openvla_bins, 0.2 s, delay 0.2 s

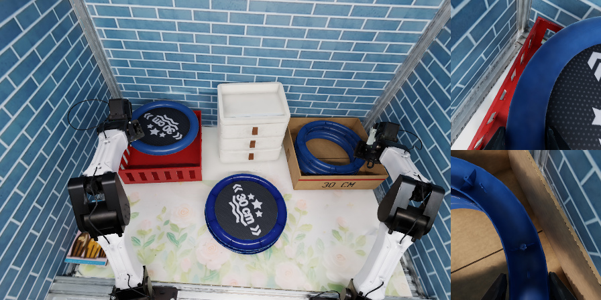R 574 12 995, 22 5 97, 92 33 -22, 37. L -366 -61 913, -27 -2 96, 88 -41 23, 36. Camera 885, 3 -62 -79

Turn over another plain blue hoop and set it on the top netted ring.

128 129 128 128 128 128 69 128 129 128 128 128 128 0
